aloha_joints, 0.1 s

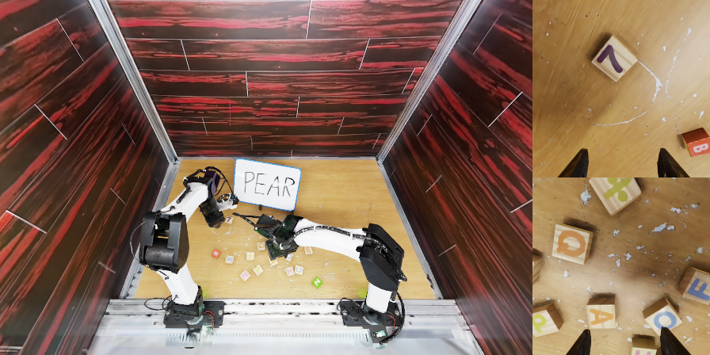R joints 59 106 77 -53 5 38, 195 9 63, 13 7 -99, 37 -93 -2, 52. L joints -7 102 75 -62 0 51, 318 270 74, -1 1 -100, -84 -55 0, 52. Camera -112 55 891, 63 0 -78, 0 -100 0
[-0.119, 1.777, 1.304, -1.087, 0.005, 0.886, 0.55, 1.034, 1.857, 1.352, -0.921, 0.083, 0.671, 0.55]

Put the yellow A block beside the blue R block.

[-0.119, 1.777, 1.304, -1.087, 0.005, 0.886, 0.55, 1.061, 1.938, 1.438, -1.029, 0.042, 0.685, 0.55]
